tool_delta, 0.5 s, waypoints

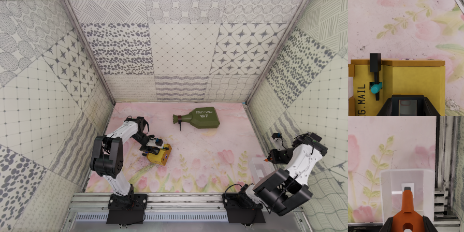R 520 713 294, 1 97 25, 100 0 -3, 33. L -104 785 375, 60 77 -22, -35 0 -94, 34. Camera 882, 0 77 63, 100 0 0

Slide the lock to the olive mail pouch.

R488500550499500500498 L497500499501500500466
